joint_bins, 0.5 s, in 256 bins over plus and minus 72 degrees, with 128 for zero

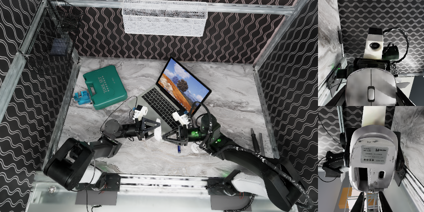R joints 40 71 29 31 -55 77, 161 7 213, -10 99 -11, 7 -11 -99, 21. L joints -28 81 16 76 55 -100, 204 42 209, 11 -99 9, 1 9 100, 57. Camera -110 44 989, 47 -1 -88, 3 -100 2

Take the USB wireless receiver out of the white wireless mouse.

128 128 129 127 128 128 57 129 128 128 129 129 128 130
